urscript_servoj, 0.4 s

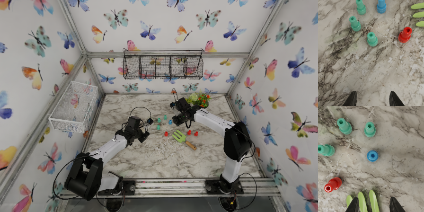R joints 34 108 86 -43 1 0, 380 -58 116, 37 23 -90, 54 -84 1, 36. L joints -22 76 41 -15 12 25, 299 146 102, 50 -43 -75, -75 -65 -13, 42. Camera -128 75 887, 64 -1 -77, -1 -100 1
servoj([0.5873, 1.8904, 1.5066, -0.7446, 0.0199, -0.0086]) # right
rq_move(156) # right
servoj([-0.3848, 1.3280, 0.7105, -0.2565, 0.2135, 0.4280]) # left
rq_move(141) # left

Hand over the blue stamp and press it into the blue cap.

halt
